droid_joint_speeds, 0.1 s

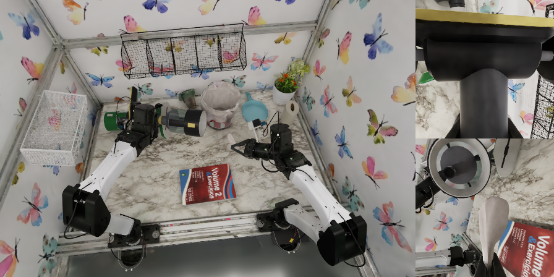R joints 13 52 40 -20 -46 42, 236 -128 240, 43 83 -35, 22 -48 -85, 6. L joints -23 81 68 -23 -20 -99, 405 198 250, 84 3 -55, 55 -8 83, 36. Camera -187 3 970, 54 -4 -84, -10 -100 -2

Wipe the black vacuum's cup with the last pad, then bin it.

[0.02, 0.13, 0.14, -0.08, 0.09, -0.13, 1.00, -0.05, -0.09, -0.08, -0.09, 0.05, 0.11, 1.00]
